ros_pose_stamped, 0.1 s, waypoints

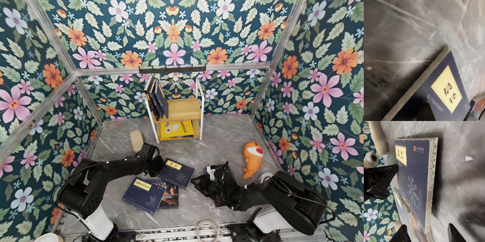R 213 -72 41, 42 76 -50, -25 -44 -87, 43. L 322 88 27, 29 -50 -81, 42 -70 58, 0. Camera -99 0 821, 70 -3 -71, -6 -100 -2
right_pose: {position: {x: 0.2130, y: -0.0719, z: 0.0407}, orientation: {x: -0.838, y: 0.218, z: -0.123, w: 0.485}}
right_gripper: {position: 0.0433}
left_pose: {position: {x: 0.3220, y: 0.0878, z: 0.0272}, orientation: {x: 0.918, y: 0.253, z: 0.079, w: 0.297}}
left_gripper: {position: 0.0000}

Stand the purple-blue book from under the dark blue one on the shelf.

right_pose: {position: {x: 0.2239, y: -0.0575, z: 0.0307}, orientation: {x: -0.837, y: 0.217, z: -0.127, w: 0.485}}
right_gripper: {position: 0.0429}
left_pose: {position: {x: 0.3181, y: 0.0921, z: 0.0213}, orientation: {x: 0.919, y: 0.256, z: 0.078, w: 0.288}}
